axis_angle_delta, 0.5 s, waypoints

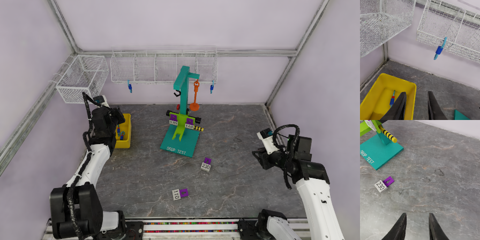R 259 -286 216, 66 29 -69, 40 -92 0, 30. L 456 353 275, 96 12 -26, 19 -95 26, 30. Camera -102 56 877, 63 -1 -77, -1 -100 1

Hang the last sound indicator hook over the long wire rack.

right position: 0.0 0.0 0.0; gripper: 3.1
left position: -12.2 -2.3 -6.5; rotation: 0.44 0.55 -0.71 41.6; gripper: 3.1
